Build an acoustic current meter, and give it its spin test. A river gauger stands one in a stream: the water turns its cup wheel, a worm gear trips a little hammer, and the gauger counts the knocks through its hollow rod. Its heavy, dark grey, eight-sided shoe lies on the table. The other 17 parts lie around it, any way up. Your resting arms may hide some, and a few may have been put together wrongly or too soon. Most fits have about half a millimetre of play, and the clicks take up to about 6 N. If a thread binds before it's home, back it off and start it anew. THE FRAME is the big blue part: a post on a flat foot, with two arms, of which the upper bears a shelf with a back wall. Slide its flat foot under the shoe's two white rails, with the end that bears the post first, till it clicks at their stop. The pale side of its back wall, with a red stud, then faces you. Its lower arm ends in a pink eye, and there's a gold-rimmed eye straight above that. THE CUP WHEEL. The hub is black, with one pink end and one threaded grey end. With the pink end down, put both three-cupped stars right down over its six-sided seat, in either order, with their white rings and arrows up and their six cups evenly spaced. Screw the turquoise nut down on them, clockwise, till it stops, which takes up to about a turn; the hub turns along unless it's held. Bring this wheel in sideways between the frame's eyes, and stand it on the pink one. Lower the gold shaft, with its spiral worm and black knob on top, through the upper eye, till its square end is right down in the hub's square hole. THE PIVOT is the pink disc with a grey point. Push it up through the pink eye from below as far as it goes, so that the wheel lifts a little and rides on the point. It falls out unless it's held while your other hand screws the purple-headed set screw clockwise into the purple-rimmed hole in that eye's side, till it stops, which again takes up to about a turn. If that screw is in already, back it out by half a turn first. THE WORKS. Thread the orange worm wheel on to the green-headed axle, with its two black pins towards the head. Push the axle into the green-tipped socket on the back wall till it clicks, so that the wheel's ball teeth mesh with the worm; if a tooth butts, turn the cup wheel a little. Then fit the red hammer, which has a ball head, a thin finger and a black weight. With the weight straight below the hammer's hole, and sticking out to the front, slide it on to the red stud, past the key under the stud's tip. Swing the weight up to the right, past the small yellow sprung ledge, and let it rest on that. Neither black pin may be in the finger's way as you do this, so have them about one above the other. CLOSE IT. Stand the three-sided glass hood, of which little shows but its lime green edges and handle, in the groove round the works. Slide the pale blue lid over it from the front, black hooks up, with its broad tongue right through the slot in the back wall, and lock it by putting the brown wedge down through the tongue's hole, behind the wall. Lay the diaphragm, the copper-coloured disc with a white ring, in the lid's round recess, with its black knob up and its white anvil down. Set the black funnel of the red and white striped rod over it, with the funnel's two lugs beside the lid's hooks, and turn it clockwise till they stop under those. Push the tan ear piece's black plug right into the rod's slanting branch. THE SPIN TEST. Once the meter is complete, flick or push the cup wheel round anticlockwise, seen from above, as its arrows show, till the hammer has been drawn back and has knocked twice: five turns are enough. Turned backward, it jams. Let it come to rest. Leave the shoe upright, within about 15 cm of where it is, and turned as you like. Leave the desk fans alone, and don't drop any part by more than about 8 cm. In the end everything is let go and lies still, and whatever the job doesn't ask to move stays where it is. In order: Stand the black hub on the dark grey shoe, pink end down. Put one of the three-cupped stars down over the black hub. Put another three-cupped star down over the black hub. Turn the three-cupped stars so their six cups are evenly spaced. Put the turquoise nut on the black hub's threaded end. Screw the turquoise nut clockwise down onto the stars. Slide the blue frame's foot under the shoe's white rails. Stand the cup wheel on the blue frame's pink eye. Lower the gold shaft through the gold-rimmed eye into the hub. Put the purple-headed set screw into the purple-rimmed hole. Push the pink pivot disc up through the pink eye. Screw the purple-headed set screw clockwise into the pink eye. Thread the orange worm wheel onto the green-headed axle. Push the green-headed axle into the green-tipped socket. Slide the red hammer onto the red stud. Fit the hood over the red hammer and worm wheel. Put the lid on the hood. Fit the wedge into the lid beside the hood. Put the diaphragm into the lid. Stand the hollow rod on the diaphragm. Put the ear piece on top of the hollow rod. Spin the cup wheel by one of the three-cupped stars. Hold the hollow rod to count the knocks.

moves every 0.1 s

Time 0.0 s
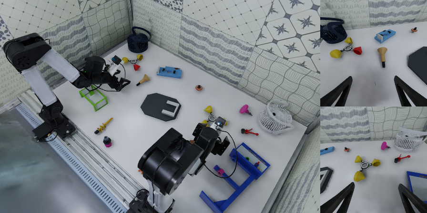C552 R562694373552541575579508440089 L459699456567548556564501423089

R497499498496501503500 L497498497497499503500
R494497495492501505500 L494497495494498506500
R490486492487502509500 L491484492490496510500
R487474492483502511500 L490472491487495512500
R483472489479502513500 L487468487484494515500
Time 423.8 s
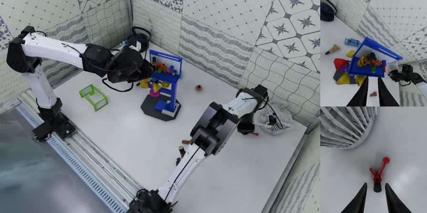C552 R600709385526596505486509401036 L498645410560546565575440473019

R499502499
R499502499
R499502499
R499502499
R499502499
R499502499
R498502499
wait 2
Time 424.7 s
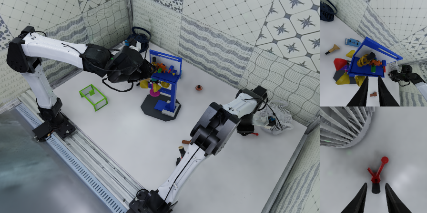C552 R599710384525597504486508401036 L498645410560546565575440473019

R500498501
R500497501
R500498501
R500496501
R500495501
R500495501
R500495501
R500495501
R500495501
R500495501
R500495501
R500495501
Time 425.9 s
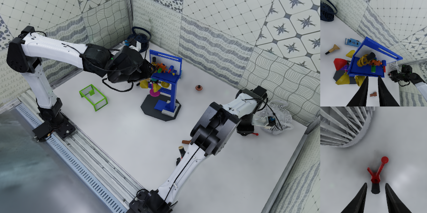C552 R599711384525597504487508401036 L498645410560546565575440473019

R500495502
R501495502
R501495502
R501495502
R501496502
R501496502
R500497501
R500497501
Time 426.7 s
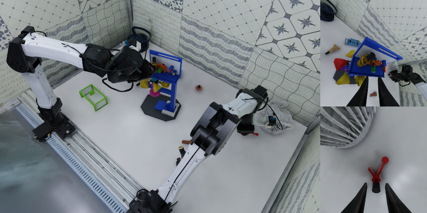C552 R599710384526597504487508401036 L498645410560546565575440473019

R500498501
hold
R499500500500501501464
R500500500500501500464
R500500500500501500484
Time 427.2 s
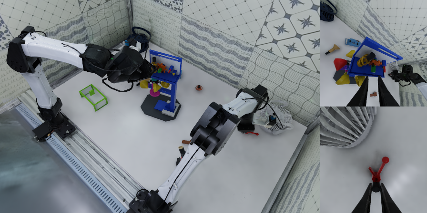C552 R599709384526597505487508401016 L498645410560546565575440473019

R500501500500500500484
R500501500500500500484
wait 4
R499497499 L494501498497505497500
R498493498 L489502496495509495500
R497485501500499499490 L475502495493513493500
R495478503500498498490 L465493496492515489500
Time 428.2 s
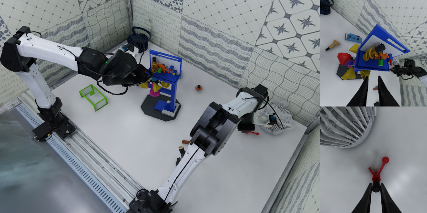C552 R599708384526597505487509401016 L493651408565550557573439470019

R496477504501497497490 L466488498492514487500
R490475505503495493490 L467488498492515487500
R482475507504492489490 L468493495493516487500
R479480506503491489490 L471497494494516490500
R476481508504489486490 L478494495497517488500
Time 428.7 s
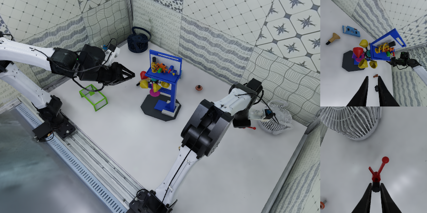C552 R592698385532594511494514401016 L477652408579546540560427466019

R475483508505488484490 L486489496499518486500
R477488504504490485490 L491490496501516487500
R477484508505489484490 L496487496503518486500
R478482510507489482490 L502483496505519484500
R479486506505490484490 L502483498505517485500
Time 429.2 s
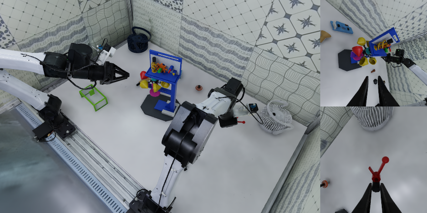C552 R577692385542588522511520403016 L473653409589537526545421458019

R477484507506490483490 L503481496506518483500
R476481508506489482490 L503478494506519482500
R478485506505491484490 L502479495506518483500
R476482507506490484490 L501479494507519482500
R475481507506490483490 L501479494507520481500
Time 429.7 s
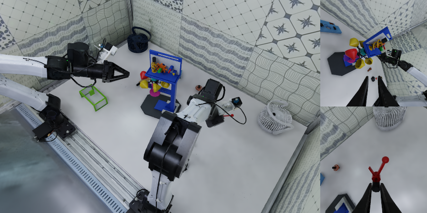C552 R564686386551579535528524407016 L474653410596524511527417450019

R478485504505491485490 L500482494507518483500
R475484505505491484490 L501483494506514486500
R474483505506491483490 L500484493505512488500
R476486503505492485490 L499487496504508490500
R474483504506492484490 L498489498504505493500
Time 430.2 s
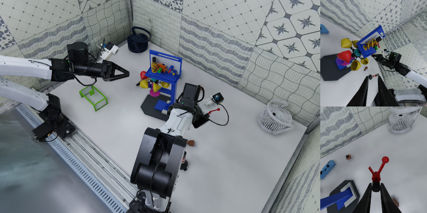C552 R550680386555568548545524414016 L474652410599515499512416447019

R474481504507492483490 L499489497504504494500
R476485503505492485490 L499489498504503494500
R474483503506492484490 L498489500503502495500
R473482504506492484490 L498490500503501495500
R475485503505493485490 L498491501503501496500
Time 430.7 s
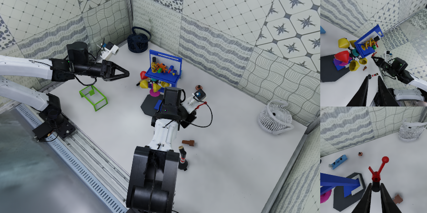C552 R535674387557555561561522424016 L474651410599513497509416446019

R474483503506493485490 L498492500503501496500
R473482502507493484490 L498493500502501497500
R475484501506493486490 L498495499
R473482502507493485490 L499497499
R472481503507493484490
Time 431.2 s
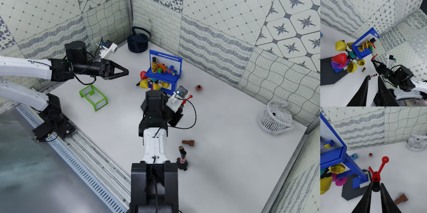C552 R522668387555542572574516435016 L474649409599510496506417444019

R473484502506493486490
R473481505508492485490
R474477507510491484490
R480482507509494487490
R486478513511493487490
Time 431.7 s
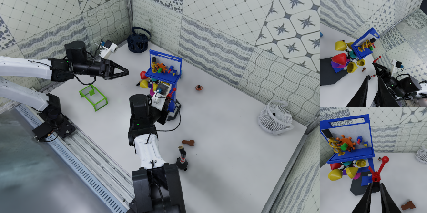C552 R510661389549527583585509447016 L474649409599510496506417444019

R491475520514492487490
R491473524515491486490
R492475525515490486490
R493477520513491488490
R497480518512494491490
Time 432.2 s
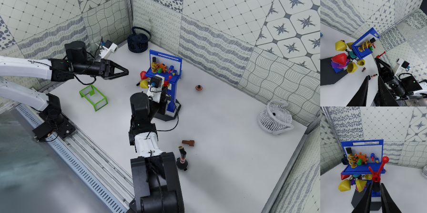C552 R507652396543508590590504457016 L474649409599510496506417444019

R498485517509495493490
R499491517507496495490
R500491516506497496490
R499488515507497497490
R500490514505498498490
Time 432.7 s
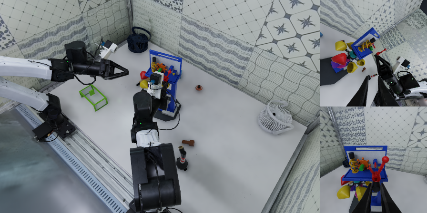C552 R507651400540502591591502460016 L474649409599510496506417444019

R502494513504499499490
R503498512502500499490
R503500511
R501500509
R500499507
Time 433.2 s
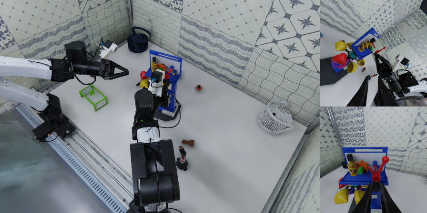C552 R508650402541501591591501459016 L474649409599510496506417444019

R500498506
R500497506
R500497506
R500498505
R499498503
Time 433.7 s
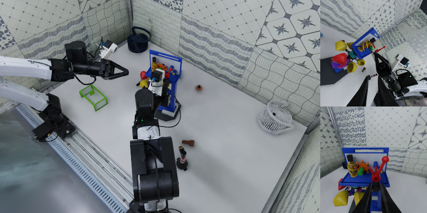C552 R508650403540500592591501460016 L474649409599510496506417444019

R500498501
R500498501
hold
hold
hold
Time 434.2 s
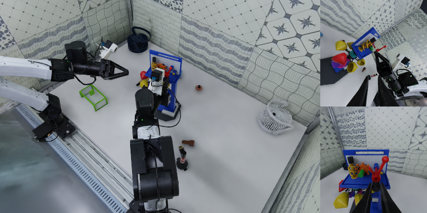C552 R508649404540499592592502460016 L474649409599510496506417444019

R500502500
R500502500
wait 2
R500502500499499500490
R500503501498498499490
R500503501
R499503500
R499502500
R499502500
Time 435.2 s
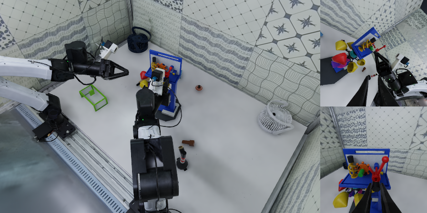C552 R508650404539499592592501461016 L474649409599510496506417444019

hold
hold
hold
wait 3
R501500501500500501490
R501502503499499501490
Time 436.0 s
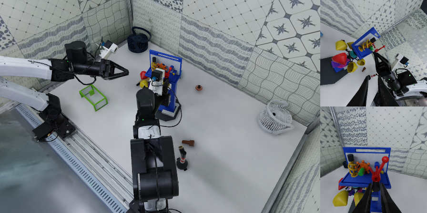C552 R508651404538501592592500462016 L474649409599510496506417444019

R502501504
R501498504501500501490
R500498503
R499499503
R499500503
R499500503
R499500502
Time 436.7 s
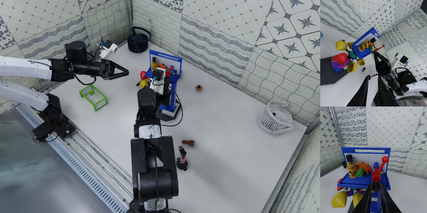C552 R509651405538501592592500462016 L474649409599510496506417444019

R499500502
hold
R499498501
R500498501
R501498500
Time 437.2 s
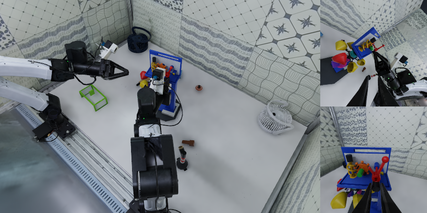C552 R509651405538501592592500462016 L474649409599510496506417444019

hold
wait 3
R499500499
R499498499501500499490
R499498499
hold
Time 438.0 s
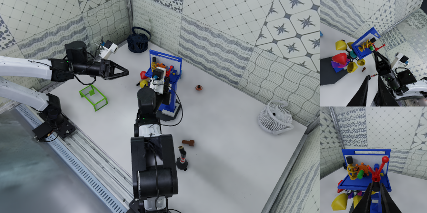C552 R509650405538499592592501462016 L474649409599510496506417444019

hold
hold
R500502499
R500503499
R500503499
R500503499
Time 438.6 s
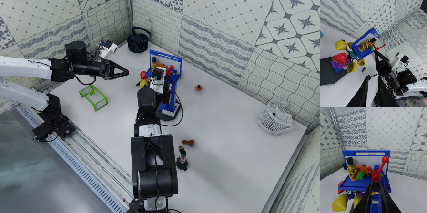C552 R509649405538498592592502462016 L474649409599510496506417444019

R500503499
R500503499
R500503499
R500503499
R500503499
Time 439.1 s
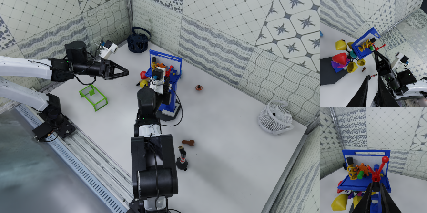C552 R509650405538499592592501462016 L474649409599510496506417444019

hold
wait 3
R500501499
R500502498499500500490
R500502499
R500500499
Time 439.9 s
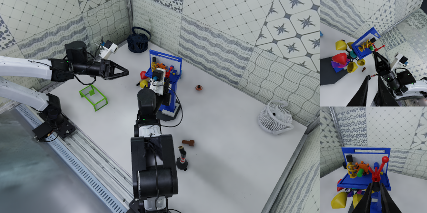C552 R509651405538500592592500462016 L474649409599510496506417444019

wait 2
R500498501
R501498502
R502497504
R503495505501500501490
R503494507
R502493508
R503493509
R503494509
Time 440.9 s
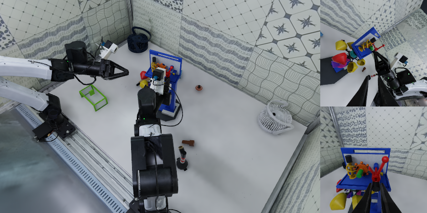C552 R509651406539500592592500461016 L474649409599510496506417444019

R502497508
R501499506500500500490
R501498506
R501498506
R501498505
R501498505
R501498505
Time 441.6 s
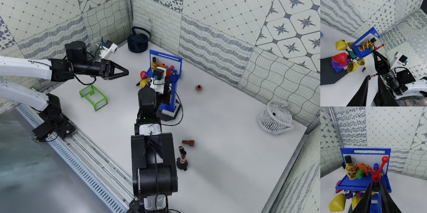C552 R510651406539500592592500461016 L474649409599510496506417444019

R501499505
R500499503
hold
hold
hold
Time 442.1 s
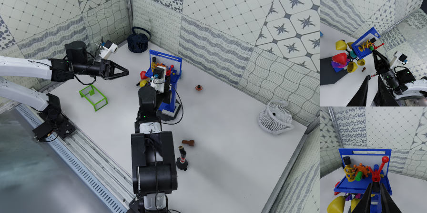C552 R510650407539500592592500461016 L474649409599510496506417444019

R500500501
R500499502
R501500504
R501500506
R502500507
R502501507500499500490
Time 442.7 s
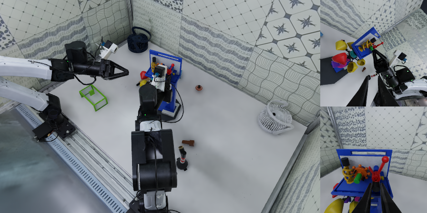C552 R511650409539500592592500461016 L474649409599510496506417444019

R502501506
R502501506
R501500505
R501499504
R500499502
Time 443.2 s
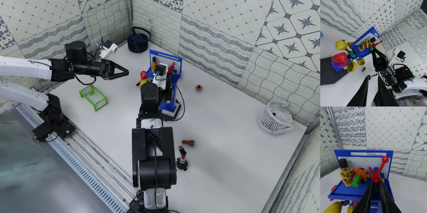C552 R511650411539500592592500461016 L474649409599510496506417444019

hold
hold
hold
R500500501499499496490
R500500500497499492490
R501499500494499486490
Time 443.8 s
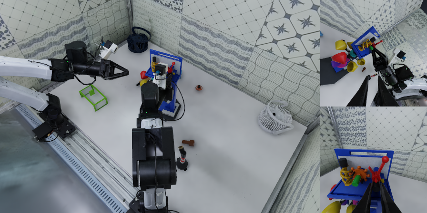C552 R512650411539500592592496461016 L474649409599510496506417444019

R501498499492500482490
R501498499491500478490
R501498498490500477490
R501497498489500476490
R501497498489499475490
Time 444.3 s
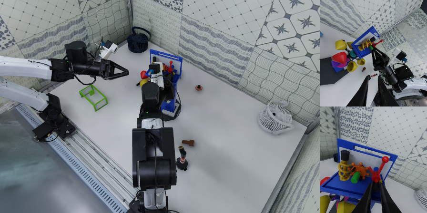C552 R512651411539500592588471463016 L474649409599510496506417444019

R501497498489499475490
R501497498489499475490
R501497498489499475490
R501497498489499475490
R501497498489499475490
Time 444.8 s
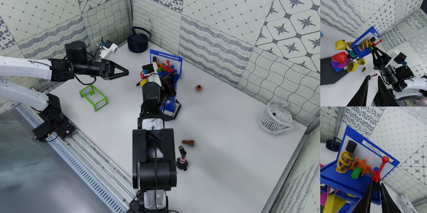C552 R513651410539500592575443468016 L474649409599510496506417444019

R501496498489499475490
R501496498489499475490
R501496498489499475490
R501496498489500475490
R501496498489500475490
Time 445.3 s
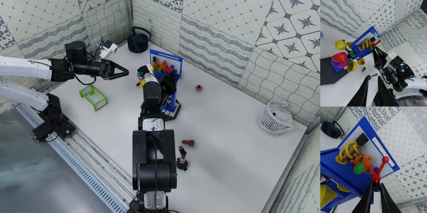C552 R514651410539500592555420477016 L474649409599510496506417444019

R501496498489500475490
R501496498489500476490
R501496498489500476490
R502496498489501476490
R502496497489501476490
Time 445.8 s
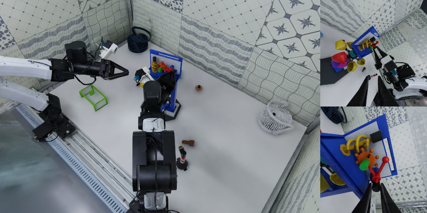C552 R515650410539500592530406487016 L474649409599510496506417444019

R502495497489501476490
R501496498492501481490
R500497499494500486490
R500498499496500492490
R500498499498500495490
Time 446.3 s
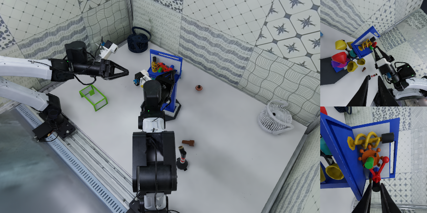C552 R515650410539500592513401495016 L474649409599510496506417444019

R500498499498500497490
R500498499
R500498499
hold
hold
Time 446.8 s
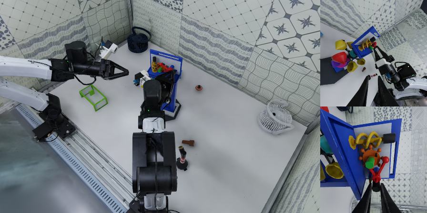C552 R515650410539501592510401497016 L474649409599510496506417444019

hold
hold
hold
R499499499503500504490
R499499500505499508490
R499499500507499513490
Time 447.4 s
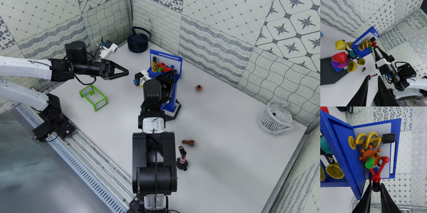C552 R515650410539502592513401496016 L474649409599510496506417444019

R498499501509498516490
R499499500508499514490
R499500500506500511490
R499499500505500508490
R499499500504500506490
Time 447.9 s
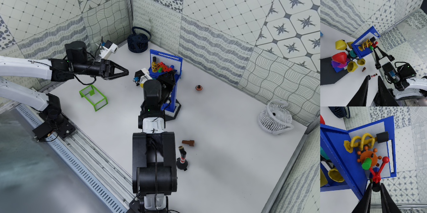C552 R515650410539502592523403492016 L474649409599510496506417444019

R499499500504500505490
R499499500504500504490
R500499500503500503514
R500499499503500502510
R500499500502500501508
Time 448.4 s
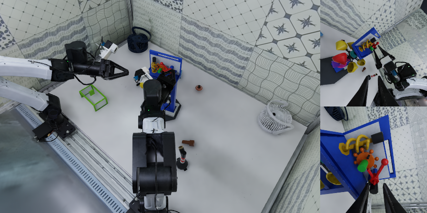C552 R515649410539500592527404489026 L474649409599510496506417444019

hold
R500504499
R500505499
R500505499
R501505500
R501505500
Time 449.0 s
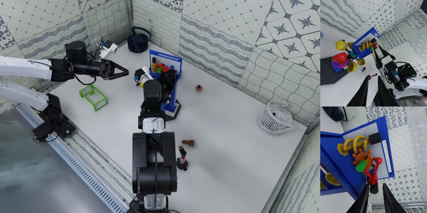C552 R515648410539500592528405488026 L474649409599510496506417444019

R500504500
R500503500
hold
hold
hold
R498502498 L495505500501501504509
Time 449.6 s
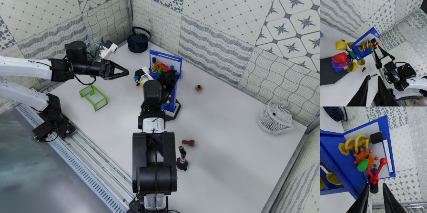C552 R515649410539500592528405488026 L474649409599510496506417444021

R496503496 L491510500501503509509
R496504491498501499500 L483516502502505516506
R495503487 L477517503502506520500
R492498481 L473520503501507523500
R491497475 L471528501500508527500
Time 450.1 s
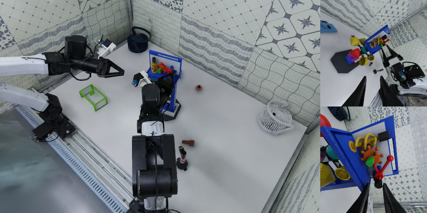C552 R513652406538502592527404491026 L467654414596529496522421443028

R492495477 L469533500499509529500
R495491482501501500500 L468534499498509530500
R498489489 L466534500498508531500
R500492492 L464533500499508531500
R501495495 L463531500499508530500
